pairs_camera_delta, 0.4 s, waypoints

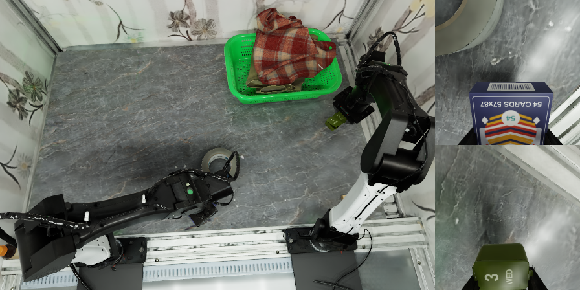R 412 -96 887, 8 31 95, 57 77 -29, 41. L -52 176 789, 7 31 95, 63 73 -28, 58. Camera 865, -1 -36 -93

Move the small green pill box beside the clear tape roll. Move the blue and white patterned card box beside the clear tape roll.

R: position x=-84 y=+46 z=-14 rotation rx=-0.7 ry=-7.3 rz=-18.7 grip=-41 | L: position x=-59 y=-69 z=+30 rotation rx=+0.3 ry=+8.5 rz=+22.6 grip=-41
